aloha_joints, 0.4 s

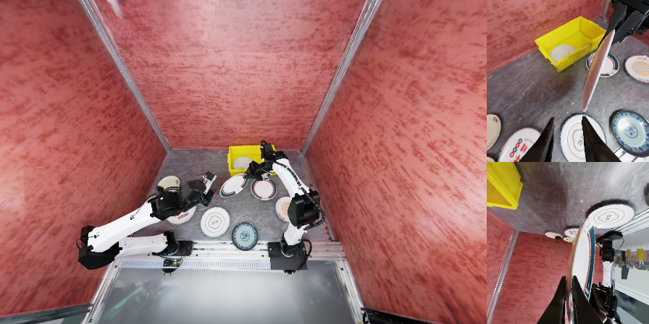R joints 17 99 93 -66 -49 102, 315 -76 249, -3 77 -64, -98 -16 -15, 6. L joints -58 61 65 -47 -24 -13, 215 89 286, 69 -35 -63, -52 -84 -11, 35. Camera -129 -65 924, 63 0 -78, 1 -100 1
[-1.019, 1.059, 1.138, -0.825, -0.418, -0.228, 0.39, 0.290, 1.729, 1.625, -1.152, -0.850, 1.787, 0.07]

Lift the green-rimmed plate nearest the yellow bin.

[-0.673, 1.054, 0.972, -0.702, 0.032, -0.323, 0.39, 0.183, 1.776, 1.687, -0.981, -0.969, 1.491, 0.00]
